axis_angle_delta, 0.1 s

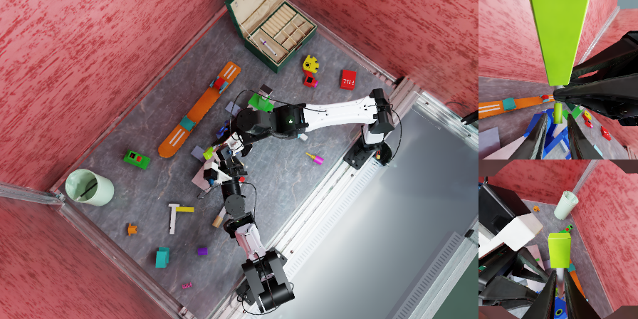R 364 94 264, 51 65 -56, 85 -28 45, 9. L 348 86 215, 78 -62 7, -56 -65 51, 26. Camera 149 255 1323, 13 -16 -98, -77 -64 0

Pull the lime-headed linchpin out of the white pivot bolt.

right position: 0.0 0.0 0.0; gripper: 0.0
left position: 0.2 0.0 0.0; rotation: 0.35 -0.30 0.89 0.7; gripper: 2.6
